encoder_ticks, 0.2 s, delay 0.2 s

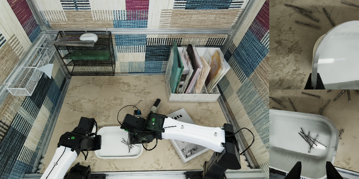R joints 70 99 90 -64 9 63, 159 49 168, 22 22 -95, 13 -97 -20, 43. L joints -14 45 37 -63 4 -16, 158 251 101, 28 -15 -95, -1 -99 15, 4. Camera -112 62 886, 62 -2 -78, -2 -100 0
2847,3180,3077,1322,2147,2760,43,1883,2565,2470,1337,2091,1866,4

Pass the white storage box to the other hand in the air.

2836,3134,3002,1300,2175,2827,44,1883,2565,2470,1337,2091,1866,0
